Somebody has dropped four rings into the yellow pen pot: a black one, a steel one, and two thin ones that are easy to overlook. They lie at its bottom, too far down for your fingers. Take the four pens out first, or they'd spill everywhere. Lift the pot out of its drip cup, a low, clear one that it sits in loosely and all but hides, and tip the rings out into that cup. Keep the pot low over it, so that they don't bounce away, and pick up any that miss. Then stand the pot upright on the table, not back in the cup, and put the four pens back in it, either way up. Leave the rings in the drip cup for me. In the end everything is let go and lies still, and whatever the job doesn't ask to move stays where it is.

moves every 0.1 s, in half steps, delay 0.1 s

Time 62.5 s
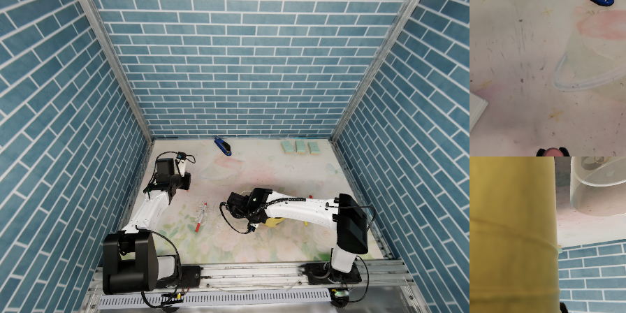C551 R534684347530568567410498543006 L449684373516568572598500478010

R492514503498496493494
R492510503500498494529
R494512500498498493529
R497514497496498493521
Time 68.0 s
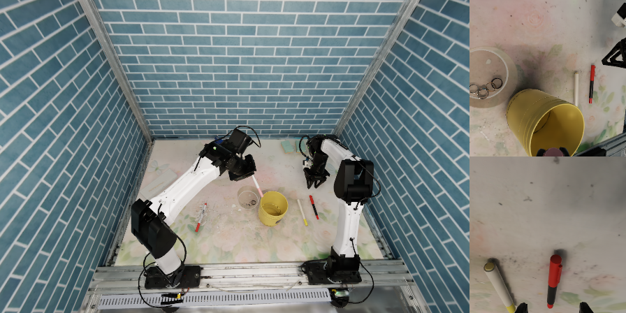C551 R598707371499594465599504510033 L522656357549582530584447507010

R505512469491504492500 L588566468531512572491
R504498490498500493500 L569582475543518583491
R506494494500498494500 L551586485550518590491
R505494491500498494500 L538606495545512568491
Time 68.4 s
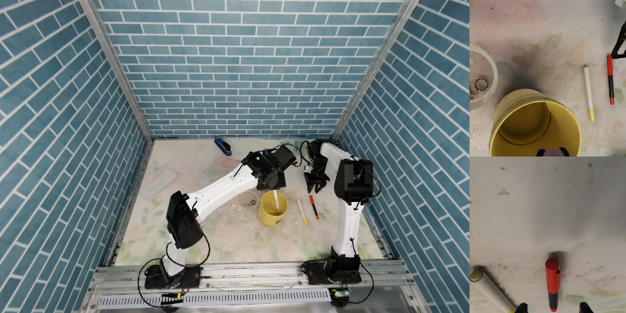C551 R598710367500592461600502505033 L543666350529588538596472493010

R505494491500498494500 L537620499536508546491
R503496491 L508602497523502525491
R501498493 L494574500517498511491
R500502494 L486556500513496507491
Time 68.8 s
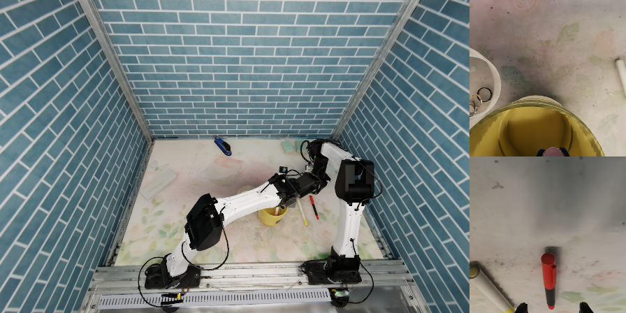C551 R599709367501592462600500505033 L549684346511587548599496484010

R498502496 L486544495510496504491
L486514506511498503491
L486494514511500503491
L489478514510500501514
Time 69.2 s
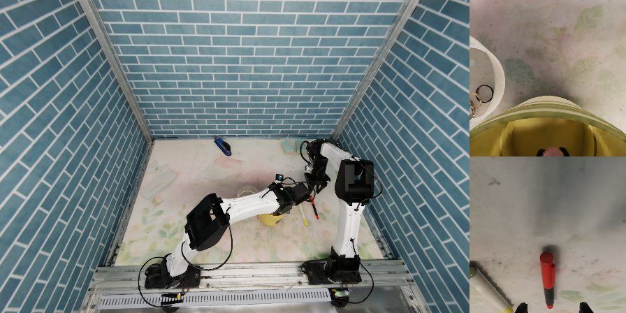C551 R599710366502592461600500505033 L546694346508587548599499485010

L492476509510500501513
L487478507509500503511
L486480506507500504500
L485480505507500504500
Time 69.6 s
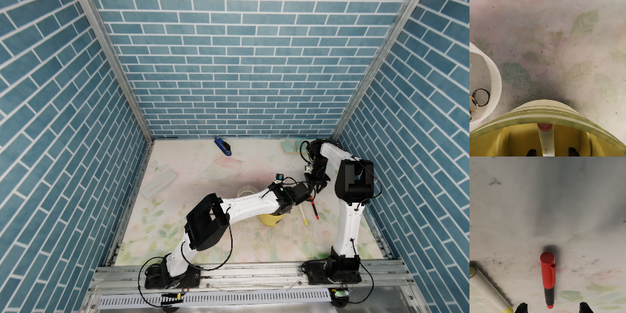C551 R599710366502592461600500505033 L547694346509587549599498485021

L485482505507500504500
L477452486503500508500
L471428467497498514500
L469412457480510512500
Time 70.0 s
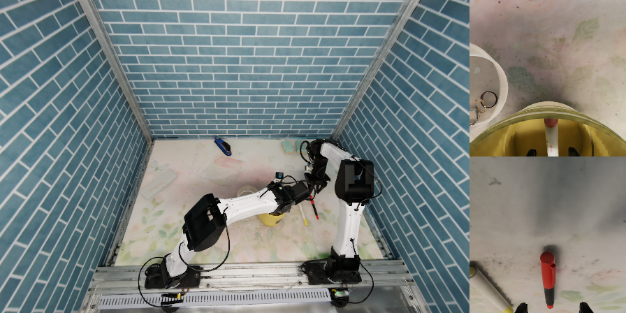C551 R599710366502592461600500505033 L545690346508586551599500486021

L469402454465520505500
L416438464445522508500
L365476476432520516500
L327522492430514524500
